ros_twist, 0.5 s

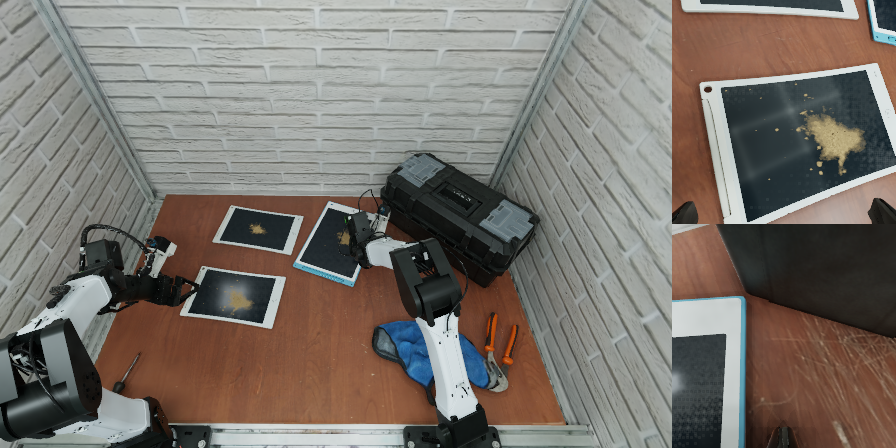R 550 -193 14, 69 -34 -64, -44 -90 1, 0. L 326 323 115, 50 -46 -74, -37 -88 29, 91. Camera -122 -56 891, 64 0 -77, 0 -100 1

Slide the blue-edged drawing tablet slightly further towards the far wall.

right_twist: {linear: {x: 0.073, y: 0.046, z: 0.005}, angular: {x: 0.00, y: 0.01, z: 0.00}}
right_gripper: {position: 0.000}
left_twist: {linear: {x: 0.000, y: 0.000, z: 0.000}, angular: {x: 0.00, y: 0.00, z: 0.00}}
left_gripper: {position: 0.092}
